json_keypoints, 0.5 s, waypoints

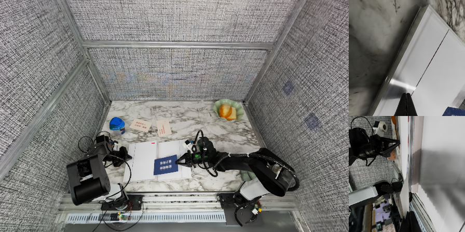R 173 17 98, -5 93 -38, 1 -38 -93, 1. L 230 301 35, 27 -50 -82, 47 -68 57, 0. Camera -141 52 868, 64 -2 -77, -2 -100 2
{"right": {"points": [179.1, -94.2, 142.9, 172.5, 20.8, 107.5, 172.8, 13.0, 88.2]}, "left": {"points": [197.4, 361.0, 133.4, 234.7, 293.9, 40.7, 225.4, 307.4, 29.3]}}

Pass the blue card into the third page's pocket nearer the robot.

{"right": {"points": [179.4, -84.6, 140.7, 171.6, 29.7, 103.4, 171.7, 21.9, 85.0]}, "left": {"points": [198.2, 362.0, 131.0, 236.4, 297.1, 37.0, 227.6, 311.2, 25.8]}}
